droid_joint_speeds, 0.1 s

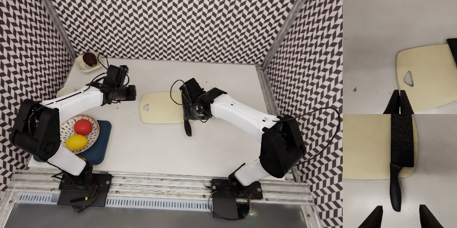R joints 40 84 62 -46 12 31, 278 -124 128, 41 5 -91, 10 -99 -1, 48. L joints -22 86 56 -19 -1 -20, 375 158 130, 61 -23 -76, -9 -97 22, 0. Camera -193 -28 844, 55 0 -84, 4 -100 3

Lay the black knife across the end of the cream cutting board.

[0.01, -0.01, -0.01, -0.01, 0.00, 0.01, 0.45, 0.00, 0.00, 0.00, 0.00, 0.00, 0.00, 1.00]
